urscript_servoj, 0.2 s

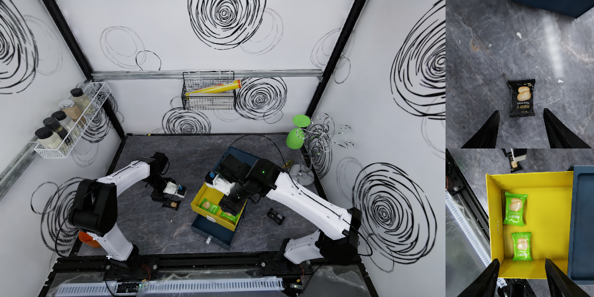R joints 56 78 89 -81 -2 -4, 149 -73 258, 16 29 -94, 87 -50 0, 61. L joints -15 97 65 -59 16 91, 270 187 67, -8 -26 -96, -96 27 1, 60. Camera -158 -36 884, 67 -3 -74, -3 -100 1
servoj([0.9749, 1.3555, 1.5464, -1.4164, -0.0286, -0.0783]) # right
rq_move(87) # right
servoj([-0.2586, 1.6985, 1.1335, -1.0225, 0.2751, 1.5906]) # left
rq_move(90) # left

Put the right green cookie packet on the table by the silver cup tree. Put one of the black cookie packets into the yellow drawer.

servoj([0.9655, 1.4390, 1.5438, -1.4883, 0.0032, -0.1380]) # right
rq_move(101) # right
rq_move(88) # left
